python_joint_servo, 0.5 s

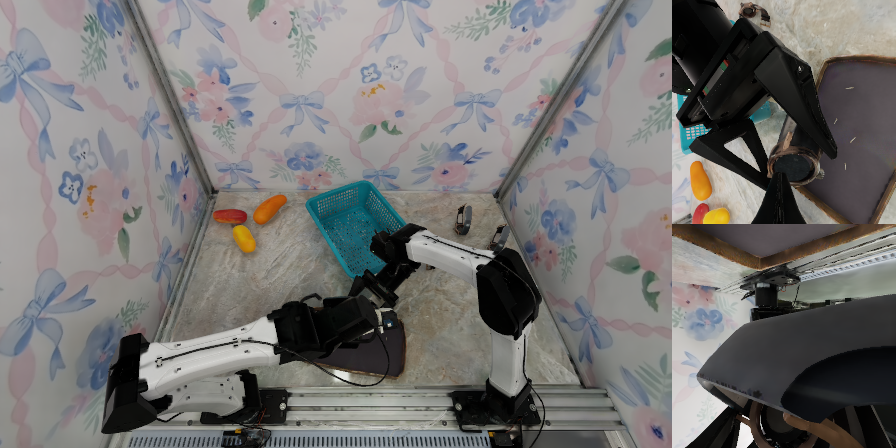R joints 38 116 88 -77 -72 72, 175 36 175, -65 70 -29, -72 -69 -3, 67. L joints -71 64 55 -44 -26 27, 162 50 203, 59 -38 -71, -80 -14 -58, 1. Camera -125 106 871, 63 -2 -77, 0 -100 2
right.servo_j([0.661, 2.024, 1.531, -1.348, -1.253, 1.248])
right.gripper.move(0.067)
left.servo_j([-1.245, 1.122, 0.967, -0.766, -0.453, 0.468])
left.gripper.move(0.001)

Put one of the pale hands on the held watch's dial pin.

right.servo_j([0.659, 2.024, 1.531, -1.348, -1.253, 1.248])
right.gripper.move(0.062)
left.servo_j([-1.247, 1.138, 0.945, -0.767, -0.456, 0.468])
left.gripper.move(0.000)
